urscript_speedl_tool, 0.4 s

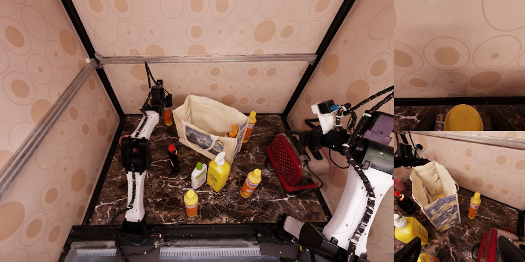R 352 447 387, -46 41 79, 86 0 50, 95. L -193 654 802, -1 40 92, 100 0 1, 66. Camera 881, 0 77 64, 100 0 0

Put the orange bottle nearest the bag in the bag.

speedl(in_tool([0.000, 0.000, 0.000, 0.00, 0.00, 0.00]), a=5) # right
rq_move(0) # right
speedl(in_tool([0.000, 0.002, 0.000, -0.01, 0.00, 0.00]), a=5) # left
rq_move(246) # left
